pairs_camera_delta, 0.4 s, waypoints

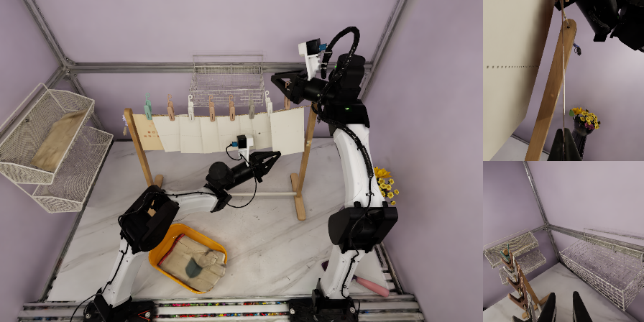R 98 -226 675, -85 -40 35, 52 -47 71, 16. L 109 -20 772, 88 -47 -9, 17 49 -86, 0. Camera 888, 1 -63 -77

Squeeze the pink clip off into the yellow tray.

R: position x=+4 y=-8 z=-25 rotation rx=+3.7 ry=-0.6 rz=+1.2 grip=-3 | L: position x=+0 y=+0 z=+0 grip=+1
